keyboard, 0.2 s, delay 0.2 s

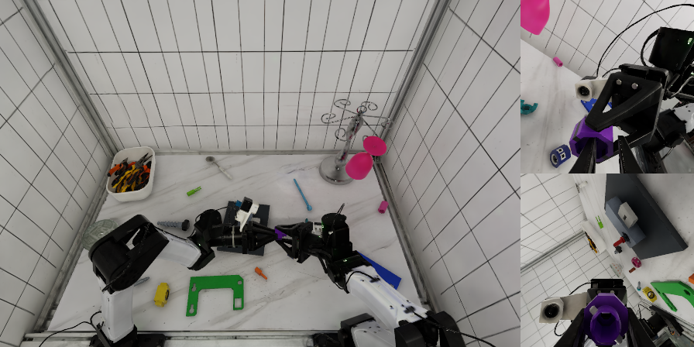R 54 738 393, -79 36 49, 0 81 -59, 37. L 30 733 388, 100 2 3, 4 -58 -81, 19. Camera 893, -1 76 65, 100 1 0

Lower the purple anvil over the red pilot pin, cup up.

R> x37 L> a3 s1 z41
